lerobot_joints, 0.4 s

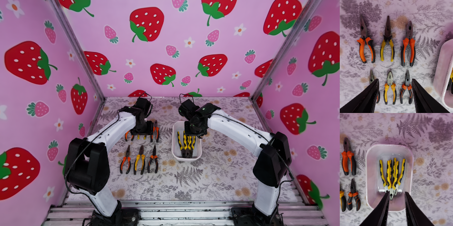R joints 40 113 100 -65 13 39, 357 -58 149, 33 -2 -94, -1 -100 1, 34. L joints -17 102 80 -52 -5 -16, 376 204 120, 26 0 -97, -1 -100 0, 65. Camera -49 63 797, 64 0 -77, -1 -100 -1
{"right_j1.pos": 40.3, "right_j2.pos": 112.7, "right_j3.pos": 100.4, "right_j4.pos": -64.9, "right_j5.pos": 13.3, "right_j6.pos": 38.6, "right_grip.pos": 37, "left_j1.pos": -17.2, "left_j2.pos": 101.7, "left_j3.pos": 80.0, "left_j4.pos": -52.2, "left_j5.pos": -4.7, "left_j6.pos": -16.2, "left_grip.pos": 70}

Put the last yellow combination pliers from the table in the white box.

{"done": true}
